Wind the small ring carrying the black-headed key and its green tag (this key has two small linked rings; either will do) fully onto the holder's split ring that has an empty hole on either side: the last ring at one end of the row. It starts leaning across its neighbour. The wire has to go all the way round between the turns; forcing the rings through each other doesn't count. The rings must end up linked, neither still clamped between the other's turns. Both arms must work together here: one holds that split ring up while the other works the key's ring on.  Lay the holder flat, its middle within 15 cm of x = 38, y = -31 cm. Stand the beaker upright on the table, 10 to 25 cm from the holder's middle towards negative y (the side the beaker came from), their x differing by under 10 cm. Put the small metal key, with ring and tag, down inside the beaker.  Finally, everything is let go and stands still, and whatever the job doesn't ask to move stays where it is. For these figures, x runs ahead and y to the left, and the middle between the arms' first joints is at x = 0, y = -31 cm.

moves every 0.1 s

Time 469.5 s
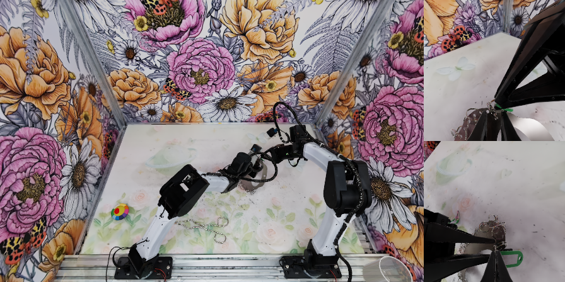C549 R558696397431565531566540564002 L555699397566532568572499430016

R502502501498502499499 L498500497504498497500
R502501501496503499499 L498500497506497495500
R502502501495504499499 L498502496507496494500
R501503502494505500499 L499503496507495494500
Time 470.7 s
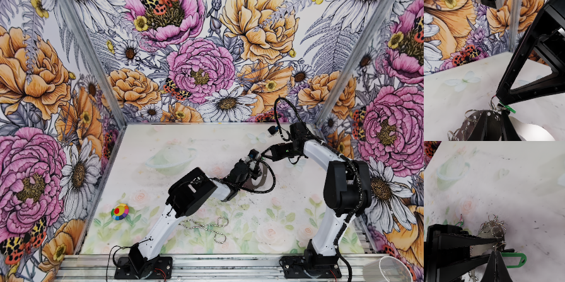C549 R558693397432567530569546556002 L555699397563510577577499437016

R501510501496502499499 L496504495
R501510501496502499499 L496505495
R501511501496502499499 L497505495
R502511501496502499499 L497505495
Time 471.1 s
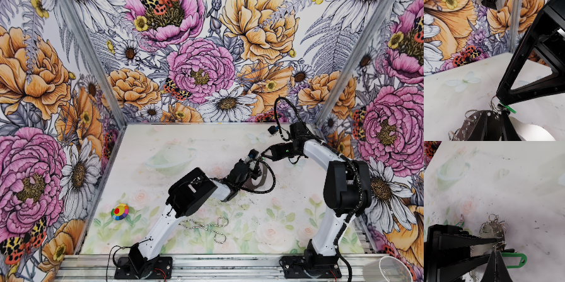C549 R558693397432567529569546555002 L555698397563510577577499437016

R502511501496502499499 L497505495
R502511501496502499499 L497506495
R501511501496502499499 L497505495
R501511501497502499499 L497505496
R502510502497502499499 L497505496
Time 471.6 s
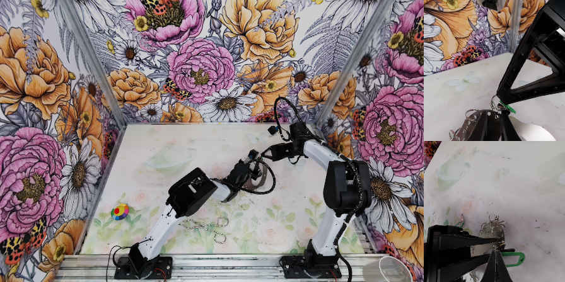C549 R558693397431567529569547555002 L555699397562509578578499437016

R502511502497501499499 L498505496
R502510502497501499499 L498505496
R502510502497501499499 L498505496
R502510502497501499499 L498505496
R502510502497501499499 L498505496
R502510502498501499499 L498504497
